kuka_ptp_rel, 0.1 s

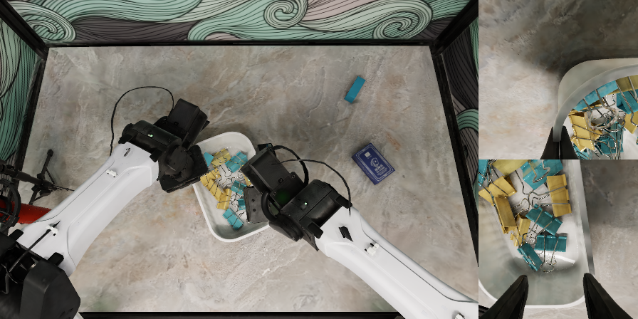R joints 41 99 73 -46 -1 34, 284 -48 96, 22 22 -95, 16 -97 -19, 52. L joints -28 114 88 -59 4 -51, 346 110 62, 4 -11 -99, 38 -92 12, 3. Camera 166 -4 753, 30 1 -95, 0 -100 -1

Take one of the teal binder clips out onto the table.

R: PTP_REL {A1 -0.23, A2 1.17, A3 1.41, A4 -1.10, A5 -1.24, A6 -0.25}
R: GRIP(50.6)
L: PTP_REL {A1 0.00, A2 0.04, A3 0.05, A4 0.00, A5 0.00, A6 -0.01}
L: GRIP(0.0)
